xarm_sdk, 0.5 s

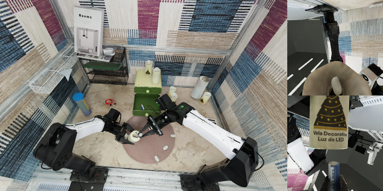R 137 25 275, -48 81 -35, -72 -59 -36, 13. L 161 65 164, -33 -94 -7, 93 -34 13, 52. Camera -99 6 817, 66 3 -75, 7 -100 1
right.set_servo_cartesian([136.9, 24.8, 274.9, -133.8, 59.9, -8.9])
right.set_gripper_position(123)
left.set_servo_cartesian([160.8, 64.7, 164.2, 117.1, 81.4, 7.4])
left.set_gripper_position(472)

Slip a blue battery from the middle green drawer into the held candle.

right.set_servo_cartesian([147.0, 34.7, 253.6, -133.5, 59.6, -9.4])
right.set_gripper_position(0)
left.set_gripper_position(100)
